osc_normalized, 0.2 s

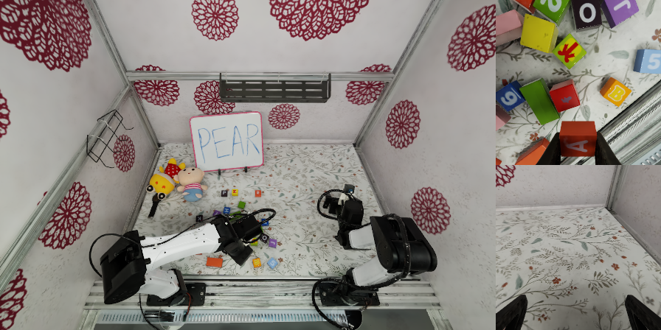R 360 -350 80, 92 -21 -32, -21 -98 4, 93. L 122 78 73, 8 -16 -98, -69 -72 6, 29. Camera -125 51 884, 64 0 -77, 0 -100 0

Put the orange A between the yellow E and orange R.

[0.000, 0.000, 0.000, 0.000, 0.000, 0.000, -1.00, 0.162, -0.015, 0.030, 0.041, -0.006, -0.026, 0.51]
